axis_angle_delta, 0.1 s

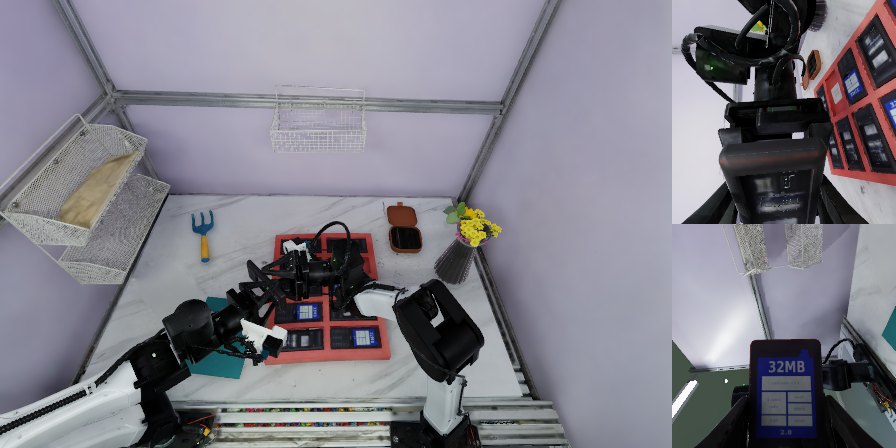R 266 90 236, -21 98 5, -15 2 -99, 55. L 229 73 241, 72 -67 -16, -16 7 -99, 55. Camera -98 -54 862, 65 0 -76, 3 -100 3

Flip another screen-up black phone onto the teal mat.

right position: 0.0 0.0 0.0; gripper: 4.4
left position: 0.0 0.0 0.0; rotation: -0.48 -0.56 0.67 0.1; gripper: 4.0
